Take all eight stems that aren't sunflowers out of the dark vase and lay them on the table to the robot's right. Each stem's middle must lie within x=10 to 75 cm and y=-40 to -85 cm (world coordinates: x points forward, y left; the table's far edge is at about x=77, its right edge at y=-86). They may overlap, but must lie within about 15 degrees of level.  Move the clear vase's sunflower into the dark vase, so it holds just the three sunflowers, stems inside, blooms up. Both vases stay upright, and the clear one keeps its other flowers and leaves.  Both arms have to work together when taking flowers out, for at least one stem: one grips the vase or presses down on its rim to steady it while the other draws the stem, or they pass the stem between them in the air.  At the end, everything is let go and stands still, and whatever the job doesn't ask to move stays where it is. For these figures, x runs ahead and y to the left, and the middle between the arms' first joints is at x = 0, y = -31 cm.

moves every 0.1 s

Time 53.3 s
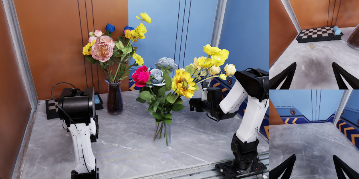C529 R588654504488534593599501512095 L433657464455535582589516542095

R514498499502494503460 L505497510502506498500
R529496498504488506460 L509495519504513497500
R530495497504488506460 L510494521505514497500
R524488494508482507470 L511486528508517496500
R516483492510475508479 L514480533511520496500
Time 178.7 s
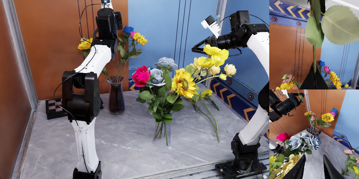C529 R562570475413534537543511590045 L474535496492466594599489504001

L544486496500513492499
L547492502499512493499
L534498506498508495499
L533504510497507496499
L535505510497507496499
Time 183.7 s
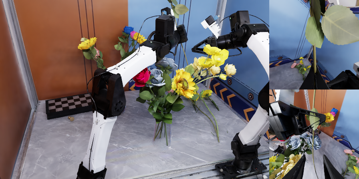C529 R562570474414534537543512590045 L549554489545494589581460457001

L501504502
L501504502
R488504502499498499500 L501503502
R479507504498496498500 L501504502
R480506506498496498500 L501503502
R483505510 L501504502
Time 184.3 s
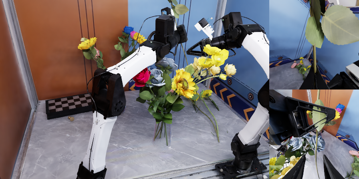C529 R556574475413538531538515591045 L549554489545494589581461457001

R486501510502500499500 L501503502
R485498507504500499500 L501503502
R488498507503500500500 L502503501
R490500509 L502503501
R492500509503501501500 L501503501
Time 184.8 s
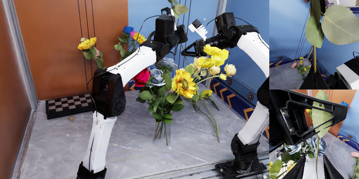C529 R551575476413539529537514592045 L549554489545494589581461457001

R492500508503501501500 L501503501
R492502508 L501503501
R492502508 L501503501
R492502508 L501503502
R495501508 L501503501
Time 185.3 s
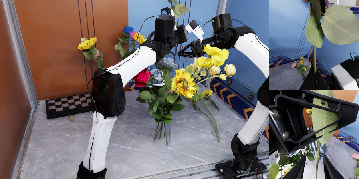C529 R548576477413538530537514592045 L549554489545494589581461457001

R497500507 L501503501
R499500505 L501503501
R499500504
R499500504
R499499503
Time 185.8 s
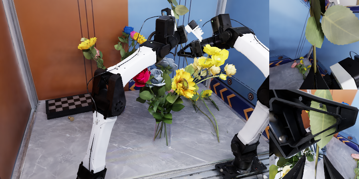C529 R548576478413538530538514592045 L549555489545495589581461457001

R499499503
R499500502
hold
hold
hold
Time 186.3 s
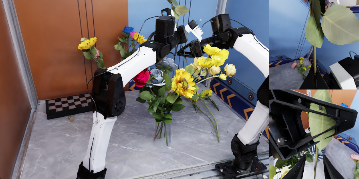C529 R548576479413537531538512592045 L549555489545495589581461457001

hold
R500500500500501500460
R500500500500500500460
R501500500500500500475
R499499494
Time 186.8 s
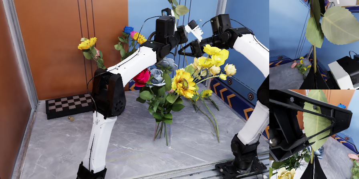C529 R548576480414538533540510591003 L550555489545495589581461457002

R499499495
R500499496497499501500
R500499497497499501500
R500499497
R501499497
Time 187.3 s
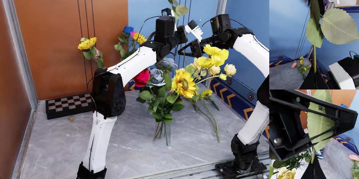C529 R548576479413538532538510592002 L550555489545495589581461457001

R501499498
R501499498
hold
hold
hold
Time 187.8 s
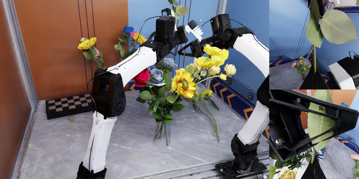C529 R548576479413538531538512592002 L550555489545495589581460457001

hold
hold
hold
R509512502497501499499 L500499500500500500529
R518524504493503497499 L500499500500500500529
R526535507490505495499 L500499500500500500520
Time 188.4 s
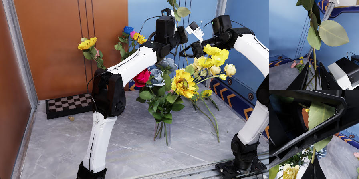C529 R550579478413540528538520590002 L550555489545495589581461457029

R523533508493505494499
R523533507495504493499 L496499492
R525535507496503493499 L492500485
R529542509495504492499 L487500478
R524536508496503492499 L485489475
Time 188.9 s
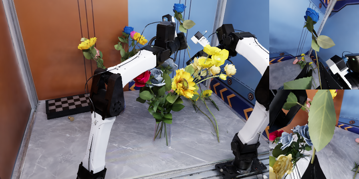C529 R560591480416548527546533583002 L550563488545501589583462458029

R523536507496502492499 L481475469504500497500
R525538507496501492499 L479471466505500496500
R530545508494502492499 L478477465504500498500
R524540506495501492499 L482482471503500498500
R523540504495501492499 L480487486501500503500
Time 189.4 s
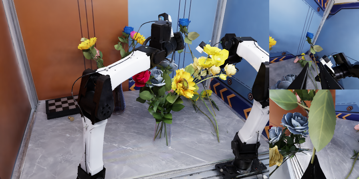C529 R568603482420555524551542575002 L545559479546498589582463457029

R525540504495500492499 L478493499499499508500
R530545504494501492499 L475500506497500513500
R525540504495501492499 L477498505497500511500
R525541502494500492499 L474503509496501511500
R527540501494500492499 L472511512495501512500
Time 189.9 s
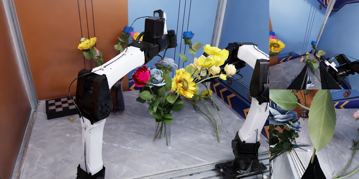C529 R577614483422559521556549567002 L537559482544505590587472459029

R532546502493501491499 L467516517494501513500
R527542500494500491499 L473513514494501511500
R527543499494499491499 L475513513494502510500
R529543499493499490499 L476515513494502510500
R534549500491500490499 L469519517494501510500
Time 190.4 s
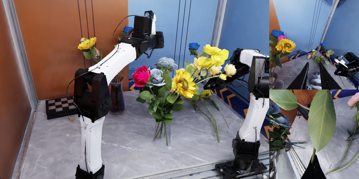C529 R586626485425564518560555557002 L525564491541515590591481462029

R528544498492499490499 L474516514494501508500
R527544497492498490499 L475515513495502508500
R528544498491498489499 L475514513495502508500
R532549500489498489499 L470515516495502509500
R528543498491498490499 L475512513496501507500
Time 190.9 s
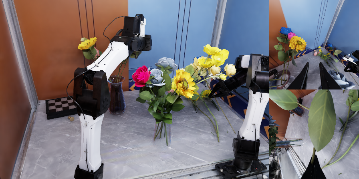C529 R595640488428569511565561545002 L512571499537524590593488465029

R524540505492497489499 L475514512495501507500
R521537512493497487499 L475516512495502508500
R522541519492497486499 L469517516495502508500
R519536515494498487499 L474513512496501506500
R517531520495499486499 L476516512495501506500
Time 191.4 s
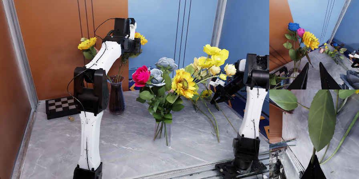C529 R601652494433574504571561536002 L501578506533532589594495467029

R514525527496500484499 L477516512495502507500
R513525538497501482499 L474517516496502508500
R510524528497500485499 L475515513496501506500
R513522527497503484499 L476519513496501506500
R517519529498505483499 L478519513496502506500
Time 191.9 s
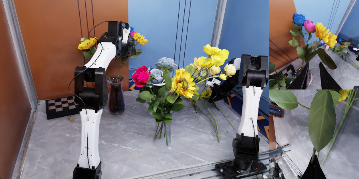C529 R603657506443582504579554529002 L491585514530538587594502467029

R520517537499506480499 L475520517496502507500
R517516529499504483499 L479516514496501506500
R515517519497505483499 L482520515496501506500
R515517512495506484499 L485523516496502506500
R516515513495507483499 L484526520496502507500
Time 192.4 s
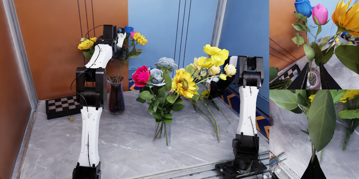C529 R606659517454589508588544519002 L484594522526544586594509467029

R515514511496505485499 L485522516497501505500
R512524504496502487499 L490513507497501503500
R511532498497500490499 L496502498
R509537497498498491499 L499495496
R509539497498497492499 L499494496
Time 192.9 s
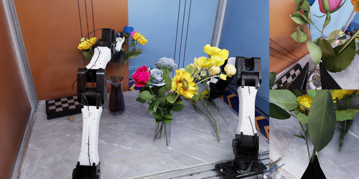C529 R608664519460591508591539511002 L481600526525547585593512466029

R508530499500496492499 L499495496
R508527500500495493499 L499495496
R508525499500495493499 L499496497
R507525499500495493499 L498497497
R507526497499496493499 L499498498
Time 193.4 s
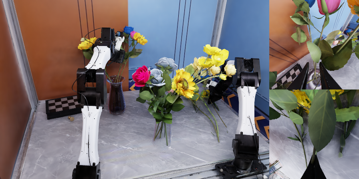C529 R608668520460591508592539511002 L480599525526547584593511465029

R507526496499496493499 L499499499
R507526496499495493499 L500498499
R507525496499495493499 L500497499
R507522496499495493499 L500498499
R507519496499495493499 L500498500
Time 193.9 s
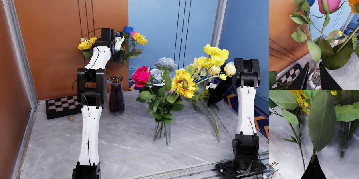C529 R608672520460591508592539511002 L480599525526548584593511465029

R507517496499495493499 L500498500
R507516495499495493499 L500498500
R507516495499496493499 L500498499
R507516495499495493499 L500498499
R506514495499496494499 L500498500
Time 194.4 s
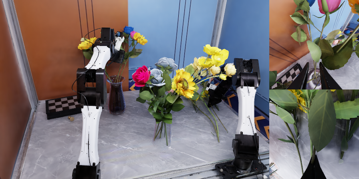C529 R609674519463593507592536512002 L480599525526548584593511465029

R504510497500496495499 L500498500
R503505499500497497499 L500498500
L500498500
L500498500
R500498501
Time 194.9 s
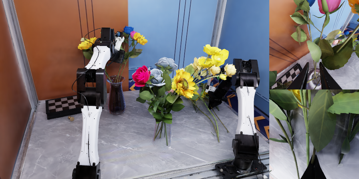C529 R610676519466594506593533515002 L480599525526548584593511465029

R500497501 L500498500
R500497501
R500497501 L500498500
R500497501
R499498501
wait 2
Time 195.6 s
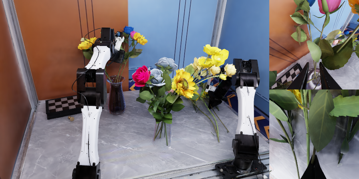C529 R610676519466594506593533515002 L480599525526547584593511465029

hold
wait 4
R500500500500500500529 L505506509501502499500
R500500500500500500529 L510513518502504497500
R502487500500501500520 L512519524502505496500
R504477499 L512531527500505496500
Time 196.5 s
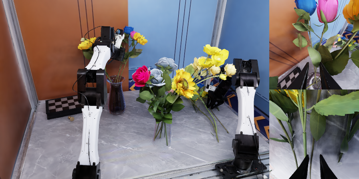C529 R610675519466594506593533515029 L482597528529542586593511464029

R505470498 L511537525498505497500
R505476497 L509531518498504498500
R504477494 L508522514499503499500
R505476495 L507516512500503499500
R506474497 L507516513500503499500
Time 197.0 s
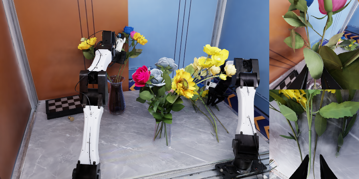C529 R610669519466594504593533514029 L483602532532542585592509461029

R507473498 L507521513499503499500
R507476497 L507526512498502499500
R507477496 L506527511497502499500
R507476498503500500500 L506525511497502499500
R507475499504499500500 L506527511497503499500
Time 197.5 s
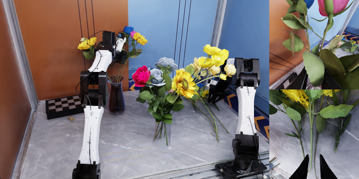C529 R611665519466594503593534514029 L484602534533540585592509461029

R507476499504499500500 L507527510497503499500
R506480498504499500500 L506524508497502499500
R505482498504499500500 L505522507497502500500
R505484499504499500500 L504523507497501500500
R505484499504499500500 L504523507497501500500
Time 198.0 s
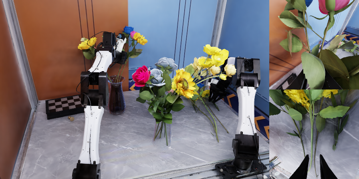C529 R611664519465594502593534514029 L484603535534540585591509460029

R505484499504500499500 L504523507497502500500
R505484500504500499500 L504522506496501500500
R504485500504500499500 L503518503496501500500
R502489500 L502508501
R501496499 L500499498
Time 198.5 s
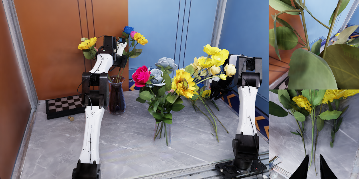C529 R612659519466594507593533515029 L485609537534542584591507459029

R500502499 L500498498
R500504499 L501498498
R500504499 L501498498
R500504499 L500498498
R500504499 L500498499
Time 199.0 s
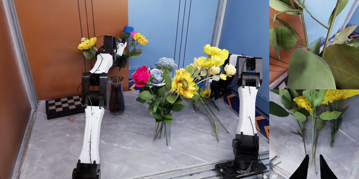C529 R612659519466594507593533515029 L485609537534543584591507459029

R500504499 L500498499
R500504499 L500498499
R500503499
R500503499
R500503499
R500503499
R500502500
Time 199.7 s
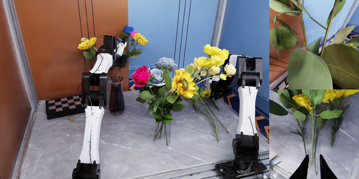C529 R612660518466594506593533515029 L485609537534543583591507459029

hold
hold
hold
R495487505505496501517 L500499500501500501470
R489474509510491502517 L501499500501501501470
R487469510511490503509 L501499500501501501488
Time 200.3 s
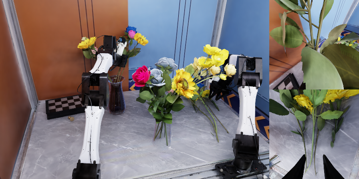C529 R612659519466594507593533518045 L485609537535543583591506459003

R488456508515489504500
R487447503517488505500
R487443500517488505500
R491434490519488505500 L497487500504496501497
R495429480520489505500 L495474500506492500497
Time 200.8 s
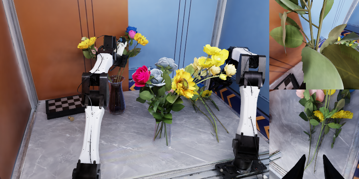C529 R609643519461590518588532535045 L485609537535543584591507459003

R497427467521490505500 L493458497510489499497
R499430458521492504500 L492442494513487498497
R489434458521492503500 L492428489517488497497
R479438462522491503500 L492419486519489496497
R467440469521490502500 L493420482520492494497
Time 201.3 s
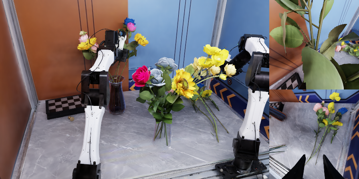C529 R608618504457582537585522549045 L484596534524535591595512470003

R461442473520490501500 L493423481520494493497
R453444478518489500500 L494429478519496493498
R449446479517489500500 L495428477519497492498
R449446481516491500500 L495427474520499492498
R451443482517493500500 L494425471520500492498
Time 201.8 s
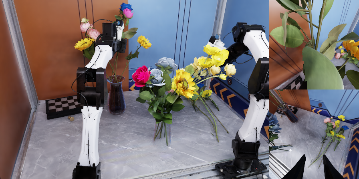C529 R590598494451574546576509565045 L482579527522520595596513475003

R453442482517494499500 L494426467520502493498
R454442481517495499500 L496427465520503493498
R455444481517495499500 L494431462520504493498
R456447480517495500500 L492435461520505493498
R462453481515497500500 L492442463518505493498
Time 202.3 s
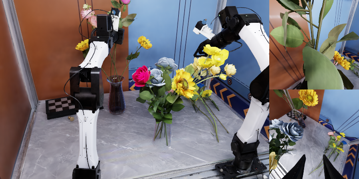C529 R569579486445565552565494576045 L480561516526503597596513474003

R468457484514498501500 L493448466517505494498
R472459486514499501500 L495452469516504494498
R484472494510502501500 L497464477512503495498
R482475494509501501500 L496466476511503495498
R478475494509500501500 L495467474511504495498
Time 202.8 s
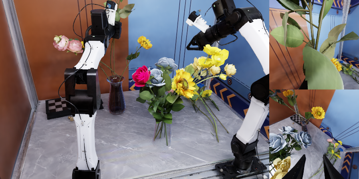C529 R558568479443559557560483578045 L479550507529490595595513472003

R470468490512498502500 L492466469511504495498
R479473493510499503500 L493468474510503496498
R481474494510501503500 L494467470511504496498
R477472493511500503500 L495469467512505496498
R469466488513498504500 L493472464512506496498
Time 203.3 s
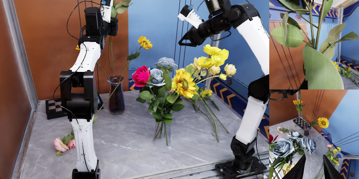C529 R547560472438553558554474580045 L477543498532481593594514470003

R479473492510500504500 L499470465510509492498
R492482500506503503500 L506469468507512488498
R500488506503505503500 L522472479504514485498
R500490506503504503500 L534478489501514484498
R499491505502503503500 L542483497499514483498
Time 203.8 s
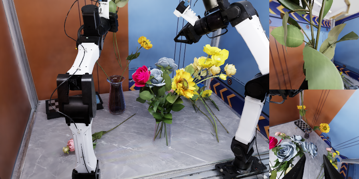C529 R543556470437550560553470580045 L482535490541472587591505459003

R499491504502502504500 L546482503500513483498
R499491503502502504500 L541483510500510483498
R499493502502501503500 L538486515499508482498
R498494501502501503500 L524489513499505486498
R499495501 L524488511499506485498
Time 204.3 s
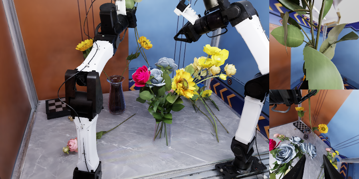C529 R543555472438547562555471578045 L501532493548466581584491446003

R499497500 L526486510499506484498
R500498499 L534483510500508482498
R501499498 L542488506496511482498
R501500498 L540493503492513483498
R501499497 L528496502492510486498
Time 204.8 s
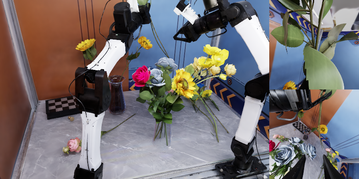C529 R543555472437546563556471578045 L516528495552460576574477437003

R501499498 L520499497489510488498
L517504494487510491498
L516508494485511493498
L512506495488509494498
L510503492490508495498
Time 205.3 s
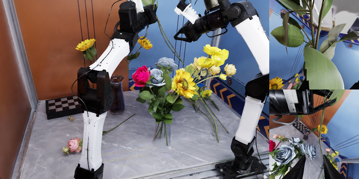C529 R543554472437546563556471577045 L522531494556465575566463434003

L508501489491508496498
L507499487492508497498
L506497485493508497498
L505494483494507496498
L505491480494507496498
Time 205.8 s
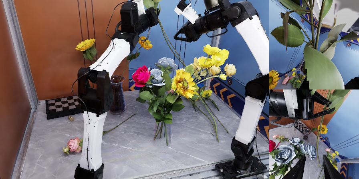C529 R543554472437546563556471577045 L525534493560472575561456434003

L504490480495507496498
L502490484497506497498
L500491487498504497498
L499491490499503497498
L498490490499502497498
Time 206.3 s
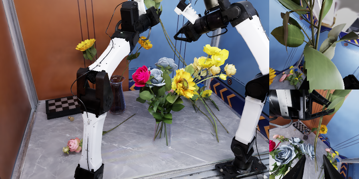C529 R543554472437546563556471577045 L526534491563474573558453434003

L498490490500502497498
L498490490500502497498
L498490491
L499493493
L500497497
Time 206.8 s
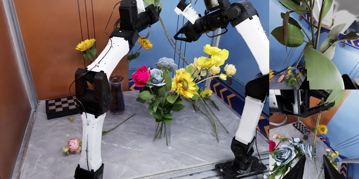C529 R543554472437546563556471577045 L525531488563472572556452433003

hold
L501502502
L501502502
L501502502
L501502502
L501502502
L501502502
L501502502
L501502502
L501502502
R495509507499500499500 L500502502
R491517513 L500501502
R491517514499500499500 L500501502
